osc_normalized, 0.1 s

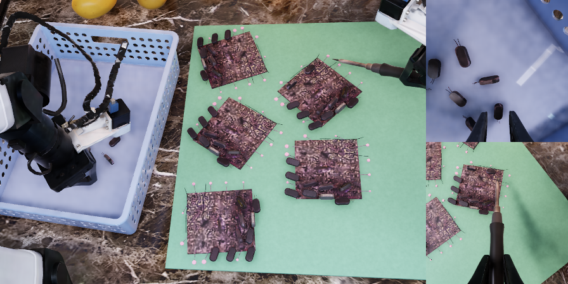R 334 -174 109, 30 40 -87, 81 -59 1, 15. L 212 311 30, 9 -11 -99, -80 -61 -1, 25. Camera -121 -3 736, 48 14 -87, 7 -99 -12

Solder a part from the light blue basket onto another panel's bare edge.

[0.000, 0.000, 0.000, 0.000, 0.000, 0.000, 1.00, 0.000, 0.000, 0.000, 0.000, 0.000, 0.000, 0.45]
